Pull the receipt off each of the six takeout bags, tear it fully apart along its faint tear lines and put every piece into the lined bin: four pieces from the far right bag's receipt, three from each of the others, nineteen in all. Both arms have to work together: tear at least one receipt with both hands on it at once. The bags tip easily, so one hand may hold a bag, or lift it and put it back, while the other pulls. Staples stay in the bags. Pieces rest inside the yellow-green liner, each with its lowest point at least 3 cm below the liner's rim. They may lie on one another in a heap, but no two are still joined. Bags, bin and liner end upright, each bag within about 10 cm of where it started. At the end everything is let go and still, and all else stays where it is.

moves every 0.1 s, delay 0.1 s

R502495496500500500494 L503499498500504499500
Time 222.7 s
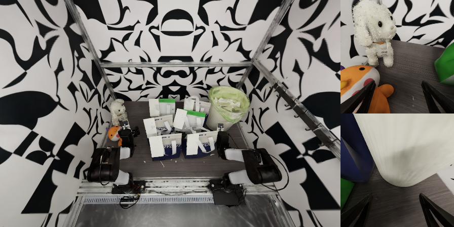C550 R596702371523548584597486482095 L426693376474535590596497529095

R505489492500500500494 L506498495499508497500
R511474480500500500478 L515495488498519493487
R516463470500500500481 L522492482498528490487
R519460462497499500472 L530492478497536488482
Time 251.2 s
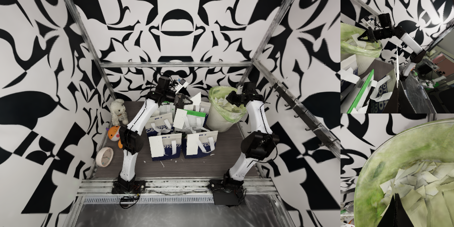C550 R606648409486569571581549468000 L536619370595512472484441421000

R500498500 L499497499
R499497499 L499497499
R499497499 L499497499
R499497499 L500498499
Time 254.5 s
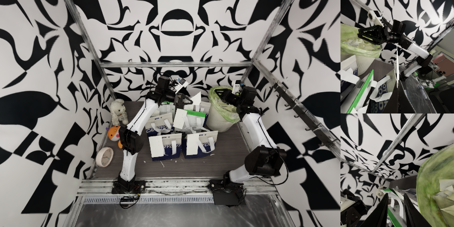C550 R576623400441519579559576526031 L536619370595512472484441421000

R440464439528460508500
R446475431526460504500
R451484427524461501500
R463492436520469499500
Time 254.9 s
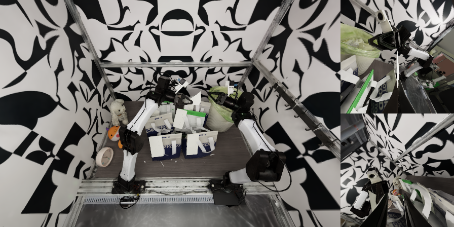C550 R559616384415496553536570561031 L536619370595512472484441421000

R473495447516476499500
R485497466510485499500
R492499480506491499500
R495502489502495499500
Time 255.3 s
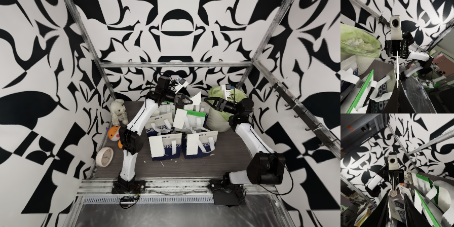C550 R551613370405490531520559578031 L536619370595512472484441421000

R496504494500497500500
R497505496
R497505497
R497505497
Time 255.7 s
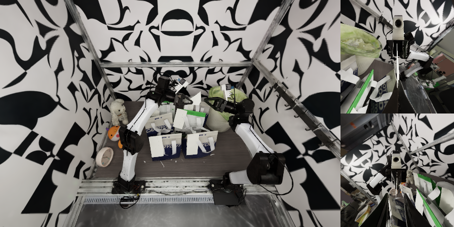C550 R551613369405490529518558580031 L536619370595512472484441421000

R498504498
R499502499
hold
hold
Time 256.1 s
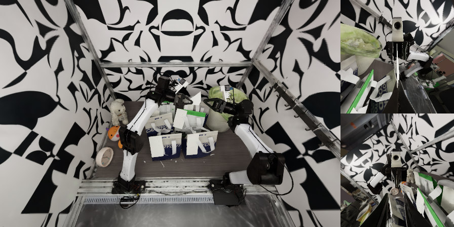C550 R550614368405490529518559579031 L536619370595512472484441421000

hold
R496500502
R492499503
R482498506
R476497511
R476494514
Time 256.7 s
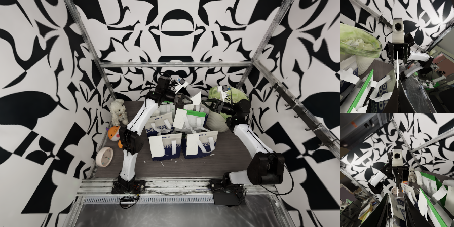C550 R546615367404491526516559579031 L536619370595512472484441421000

R479494517501504500500
R488499519500505500500
R494503519499505500500
R499503517499504500468
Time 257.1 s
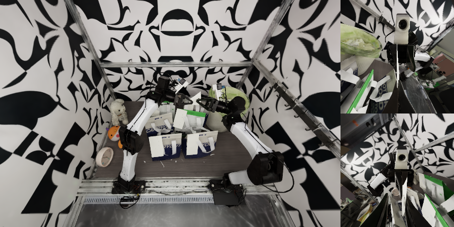C550 R539613368404490525515558580031 L536619370595512472484441421000

R500501514499504500468
R500500512500503500487
R500498507 L500502502
R500497507 L500502502
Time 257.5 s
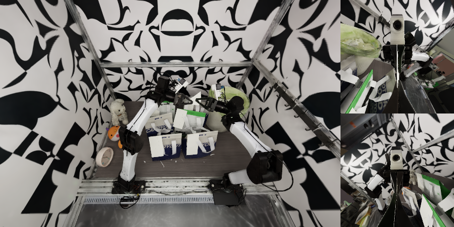C550 R539614370404490528517559579000 L536618369595512472484441421000

R499497507 L501502501
R500498506 L501502501500500500522
R501498504 L502503500500500501522
R501499503 L502503499499501500516
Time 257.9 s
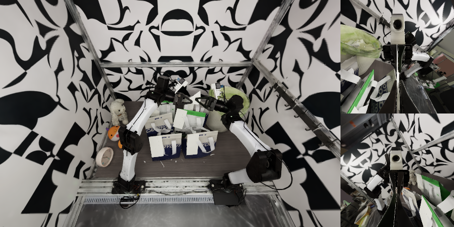C550 R539613371404490528517558579000 L535618370596512473485442420014

R501502501 L502502499
R500503500 L501502500
R500503500 L500503500
R506502499 L500503500
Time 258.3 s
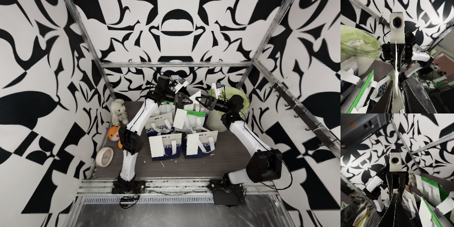C550 R539612372405490529518558579000 L536618370596512473485442420022

R511501498 L500503500
R524499506496505500500
R535496515494510500500
R544497533489519499500
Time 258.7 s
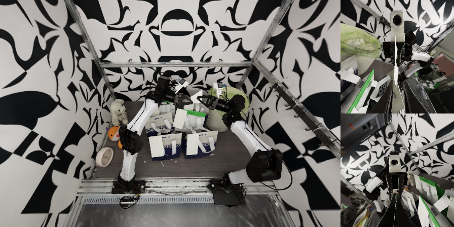C550 R544613374406491533521561577000 L536619370596512474485441421022

R547497548485527499500 L499498498
R553505557481534497500 L492502505501499500500
R554518559478536495500 L486506512502496501500
R560533553474537492500 L469516527505490502500
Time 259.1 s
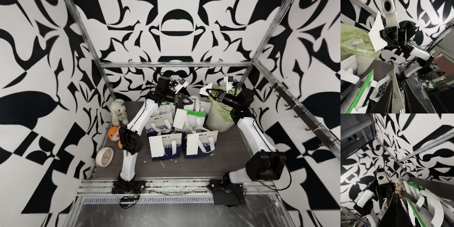C550 R557608387417496556539567563000 L536619370595512472484441421022

R566540546473538490500 L453525541506485502500
R569544532472536487500 L438533548508481504500
R569545520472533485500 L432530548512480504500
R567548509472530483500 L430527541515480505500
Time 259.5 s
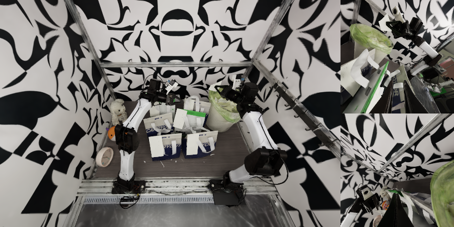C550 R578616402448521583564574521000 L518630385598515489499442418022

R565552502471527483500 L429527535515481506500
R554562502472520484500 L426529529515481507500
R546568504474515485500 L424531526515481508500
R536573507476510487500 L423533519514481509500
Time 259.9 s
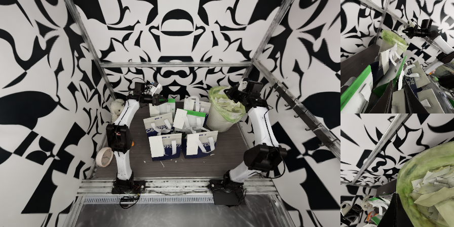C550 R594628405472546584575566489000 L497640394598519507516449416022

R531571508479506488500 L424532515514482510500
R524553506485504491500 L426533509514483511500
R519537504490502492500 L426534505513483512500
R512517501495501495500 L441544501511487511500
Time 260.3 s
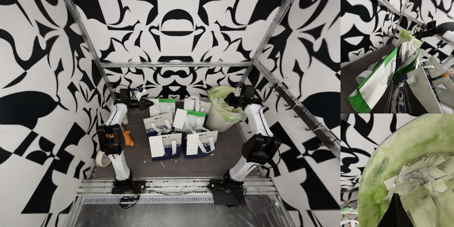C550 R604651407485567572579552468000 L469654399592525530538458418022

R506506500498499497500 L456552500510490510500
R504501500 L477560501508495508500
R503499501 L490564502507497507500
R502499501 L495551506507499505500
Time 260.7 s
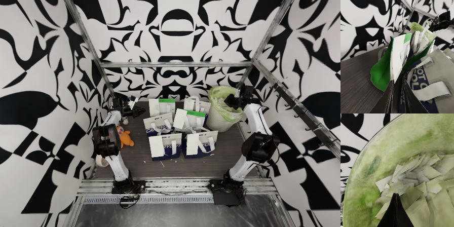C550 R605653407487569571581549467000 L458671397588528538547463419022

R502500501 L495544508505499504500
L495530509504499504500
L496518506503498503500
L497511505502498503500
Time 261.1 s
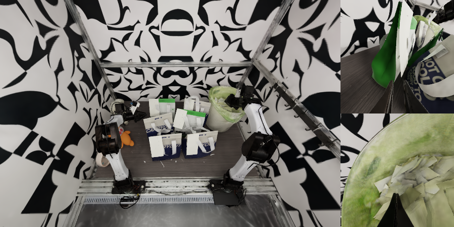C550 R606653407487569571581548467000 L458679398588528539547468418022

R498499501 L497511503500498503500
R498499501 L497510503498498502500
R498499501 L497510502497498502500
L498509502498499501500
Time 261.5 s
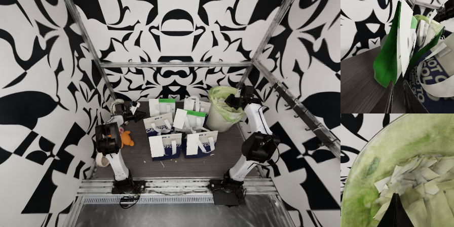C550 R606653407487569571581549467000 L458680398587528540548470417022

L498508501
L499507501
L500504500
hold
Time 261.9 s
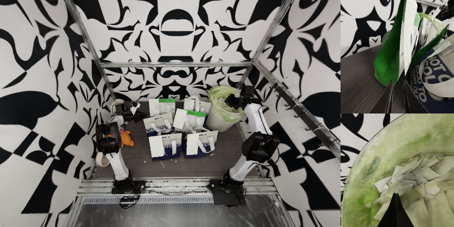C550 R606653407487569571581549468000 L458682399587529540549469418022

hold
hold
R500499500501501500532 L504498500
R500499500501501500532 L508498500499501499500
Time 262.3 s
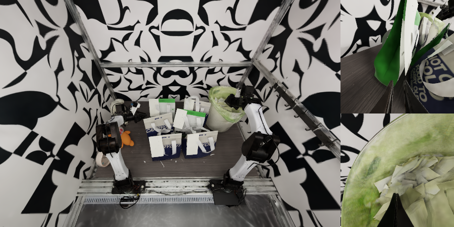C550 R606653407487569571581549468005 L458682399587529540549469418022

R501499500501501500521 L511498499
L514497499
R500499499 L518498499500502498500
R499498498 L520497500500503498500
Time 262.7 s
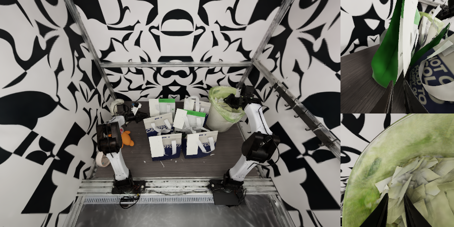C550 R606653408487569572581549468031 L461683398587529538547467418022

R493484494505499502500 L521495500501505497500
R487470491509498504500 L522497500501506496500
R479452485514496507500 L519497499500506496500
R473435481519495509500 L516497498500506496500
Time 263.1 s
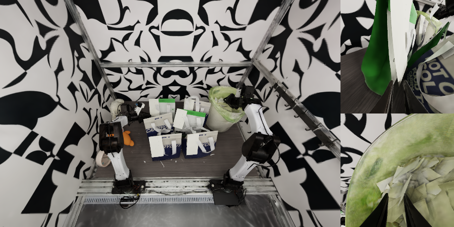C550 R604649407485566574579553470031 L467684398589528534543466416022

R473438481518495508500 L510494499501505496500
R476451484515495507500 L506491500502503497500
R483473491509496505500 L504490500502503497500
R490491495504497503500 L503490500502502497500
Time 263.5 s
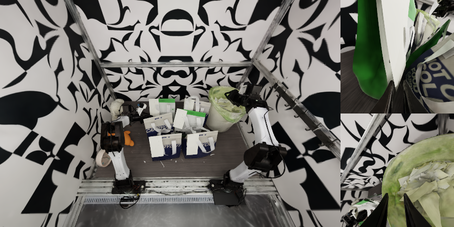C550 R599633402479552583577561482031 L469685398590528533541465416022

R493499497 L503490501502502497500
R494498497 L503490501502502497500
R495497497 L503491501502502498500
R495496497 L502493501
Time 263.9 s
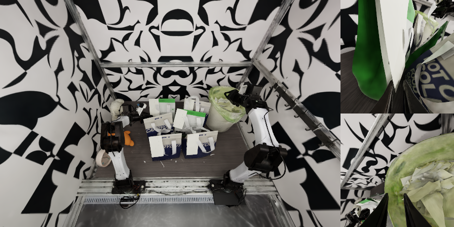C550 R598633402477550583576563483031 L469684398591526532540465415022

R496496497 L502495500
R497496496 L501498500
R498495497
R499496498
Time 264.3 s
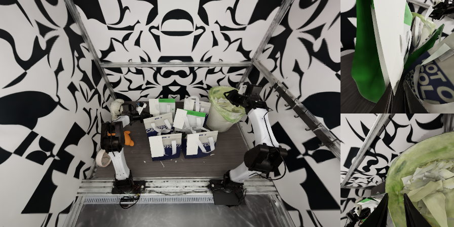C550 R597633402476550583576563484031 L470682398592525531538466414022

hold
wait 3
L499497501
L499494503
L500494502
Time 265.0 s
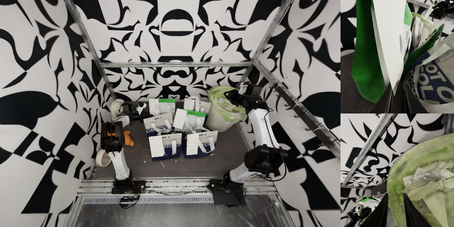C550 R597632401476549584576563485031 L470682398592525531538466414022

L500496501
L500500499498500500478
L500500499498500500478
L500500499499500500493
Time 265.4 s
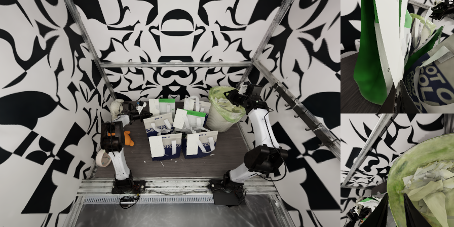C550 R597632401476549584576563485031 L471680398592524530537467413000

L497503501
L497502501
L498502501
L499504501
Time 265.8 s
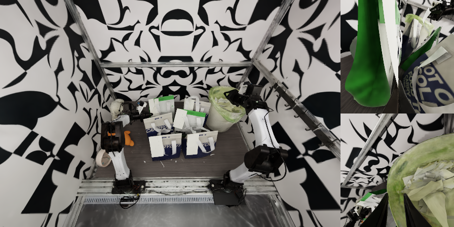C550 R597632401476549584576563485031 L471680398592524530537466414000

L499505500
L499513499
L499521499
L499528497
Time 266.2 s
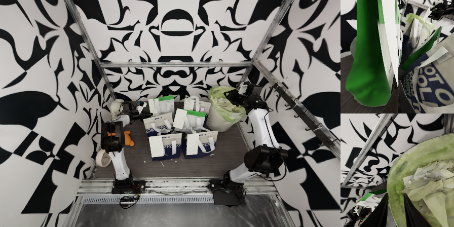C550 R597632401476549584576563485031 L471681398592524530537466414000

L499535496500499501500
L500533494503499502500
L500531492506499504500
L499519495509500504500
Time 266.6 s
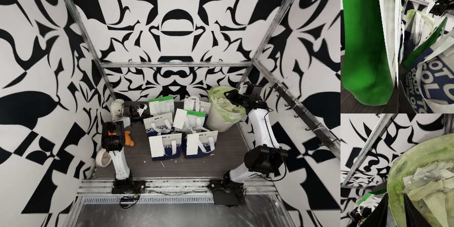C550 R597632401476549584576563485031 L471687397592525531538468413000

L499508498512500504500
L499504499510501503500
L500504498507500502500
L500502498505500501500
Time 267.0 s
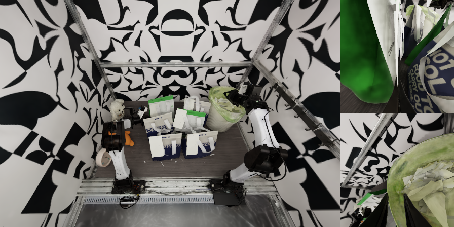C550 R597632402476549584576563485031 L470690397591525533539475411000

L500503498503500501500
L500502497
L500502497
L500502497
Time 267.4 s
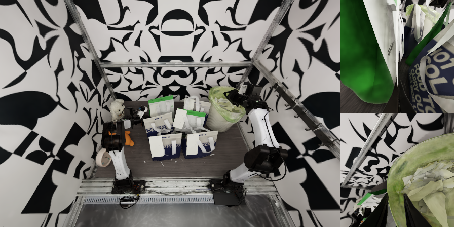C550 R597632402476549584576563485031 L470691397591525534540477411000

hold
hold
L500498500
hold
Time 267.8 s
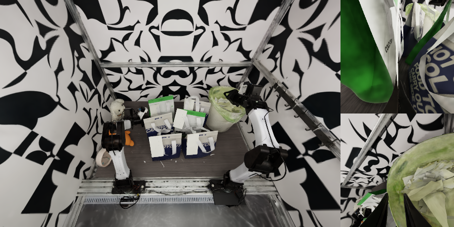C550 R597632402476549584576563485031 L470691396591525534539478411000

hold
R495494502503498503500 L500492500
R491488505506496505500 L500486500
R477470509514489511500 L500466500
R465455512522483516500 L500447500
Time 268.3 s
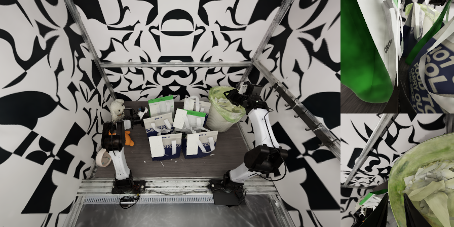C550 R596630402473547584575565487031 L471690396591526534540478411000

R455444507527476519500 L501424499
R451441501529472520500 L501411498
R449443487528467518500 L503406494
R449443476528465515500 L504408490495501499500
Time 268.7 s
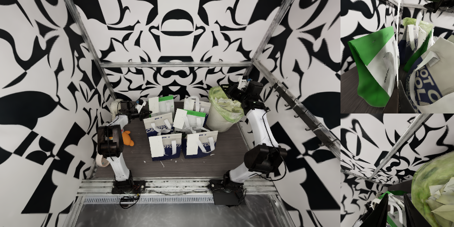C550 R583614404447516583559578522031 L470663397590524536540485410000

R449449462527461510500 L519424483490505498500
R450455451526459506500 L534439477485508497500
R454468441524459500500 L558458469480514496500
R457480434522459495500 L571469464477518495500
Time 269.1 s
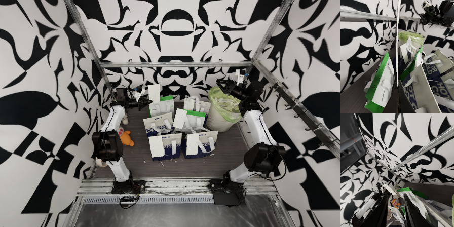C550 R570602396423494563539574555031 L476640394592524531535484408000

R468492442517467493500 L578474463476520494500
R477498452514474492500 L579478466474520494500
R487502469508484494500 L578482469473520494500
R493505482504491497500 L577480471473520494500
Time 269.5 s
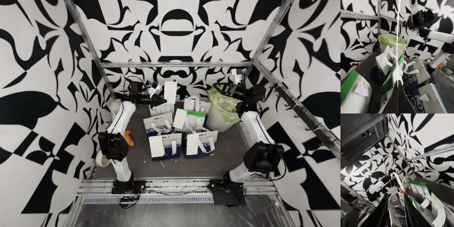C550 R561597381407489534521560577031 L502628382597523507514470406000

R497508492500496499500 L575478471474520494500
R499509498 L574475471475520495500
R500508500 L558479478479516496500
R500508501497499500500 L543484485483513497500
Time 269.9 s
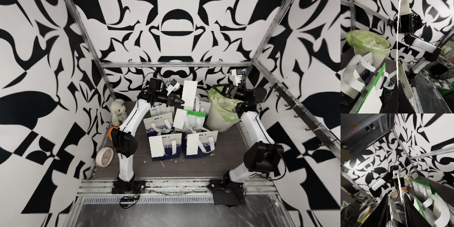C550 R560596377405490529518557580031 L531620371597516480490450414000

R500507502 L521493494488507498500
R500505502 L508497501492504499500
R500503502 L503501502494502500500
L503503502496502500500
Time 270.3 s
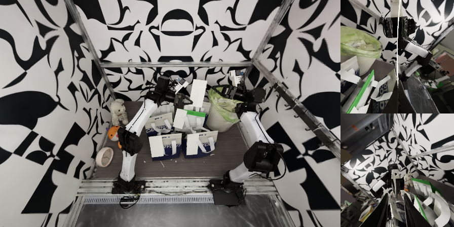C550 R560598378405490528518558579031 L536618369596513474486444418000

L502503502496502500500
L502503502497502500500
L502503502498502499500
L502502501
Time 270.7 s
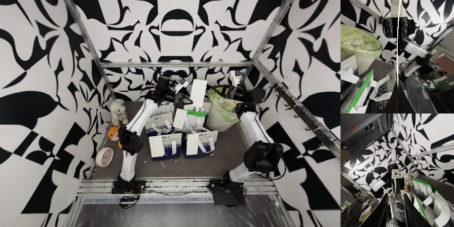C550 R560598378405490528518558579031 L536618369595512473485442420000

hold
L500502500
L500504501
L500504501
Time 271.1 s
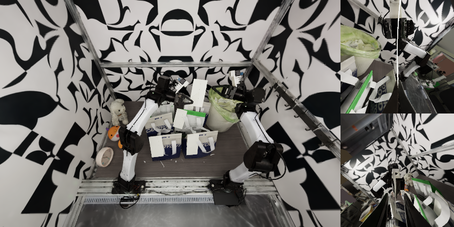C550 R560598378405490528518559579031 L536618369595511472484442420000

L500503501
hold
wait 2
R497499501
R494498501
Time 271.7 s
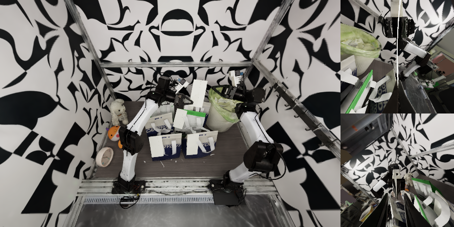C550 R560598378405491528518559579031 L536618369595512472484441421000

R486497503
R481494505
R477490507
R477487508503503501500
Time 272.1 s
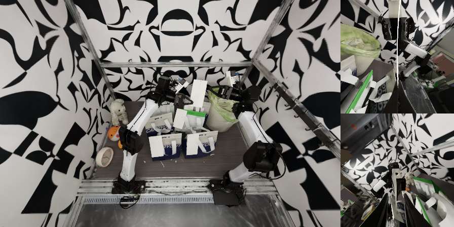C550 R553599378404492525515560578031 L536618369595512472484441421000

R480489510502504501500
R484493511501504501500
R491495509501504500500
R497494507502504500500
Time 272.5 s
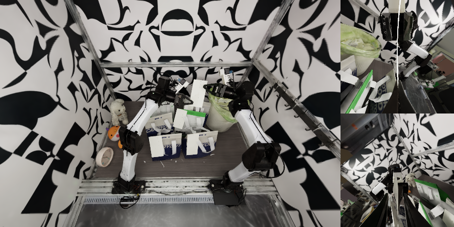C550 R547598380404491526515560578031 L536618369595512472484441421000

R501492504503504500468
R502491502503503501468
R501491500503502501487
R502492501502502501500 L500498498
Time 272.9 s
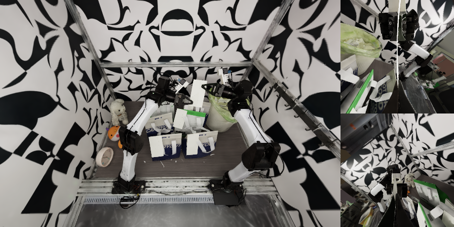C550 R546599381404492527517560578000 L536619370595512473485441421000

R502492501502502501500 L500498498
R502492501502502501500 L500498498
R506493500 L500499498
R510494499 L500500498
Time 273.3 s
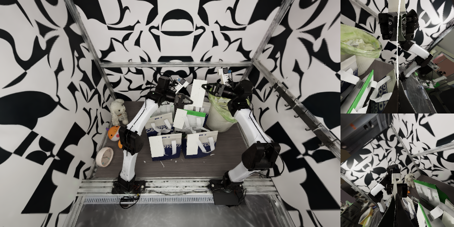C550 R546598381404492527517560579000 L536618370595512473484442420000

R519497501501502501500
R529500502501503501500
R540499520497511503500
R544500536493517504500
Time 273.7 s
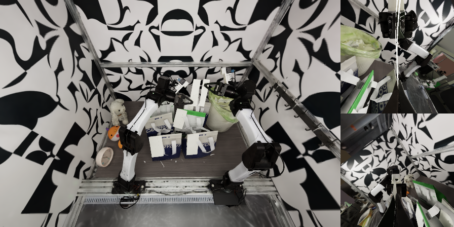C550 R552596382405490531519559579000 L536618370595511472484442420000

R540502550486522504500
R541502559482528504500
R545510557479533501500
R551521555476536497500
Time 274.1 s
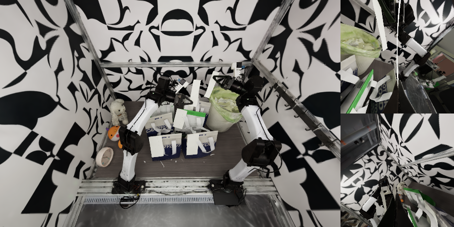C550 R565592397416489553534566567000 L536619369595512472484441421000

R555535545473536493500
R556546538471534490500 L500498500
R556558523468532487500 L500498500
R557563512467530484500 L500498500
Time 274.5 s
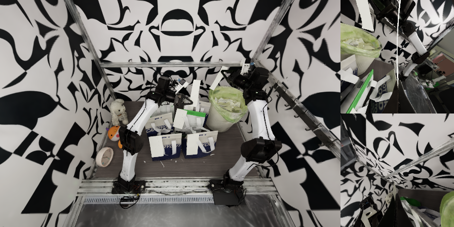C550 R580594410442506581557574535000 L536619369595512472484441421000

R554568501467526483500 L500498500
R550570495468521482500 L500498500
R542580499469515484500 L500498500
R535586504470510486500
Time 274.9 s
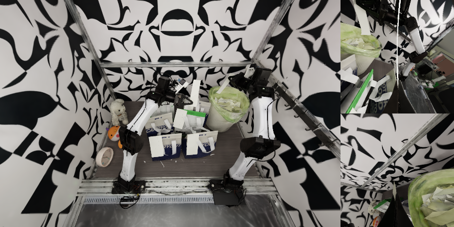C550 R598611413473540588574567492000 L536619369595512472484441421000

R528588508473506488500 L500498500
R524583508476503490500 L500498500
R517562505482501492500
R512547502487499495500
